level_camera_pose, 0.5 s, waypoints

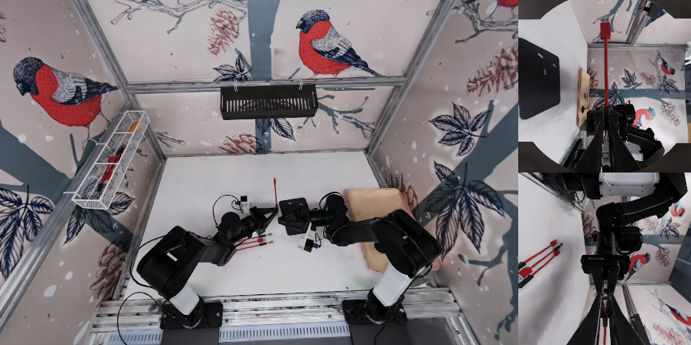R 73 711 363, -100 1 -7, -1 -100 2, 12. L 48 712 400, 86 2 52, 1 -100 2, 7. Camera 891, -1 77 64, 100 1 0
R518678341400501493499400502012 L512678350586502552501400502007

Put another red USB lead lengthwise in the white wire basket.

R518678343400501498499400502000 L512678350585502552503400500000
